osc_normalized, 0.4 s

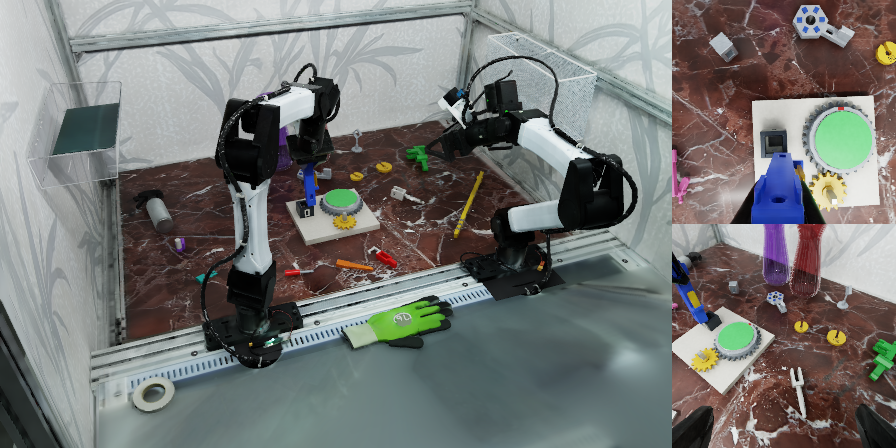R 246 -225 221, 72 52 -46, 59 -81 0, 93. L 329 85 170, 46 -3 -89, -2 -100 2, 22. Camera -805 397 861, 76 -26 -60, -32 -95 0

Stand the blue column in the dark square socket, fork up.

[0.000, 0.000, 0.000, 0.000, 0.000, 0.000, -1.00, -0.006, 0.001, -0.072, 0.005, 0.001, -0.002, 1.00]
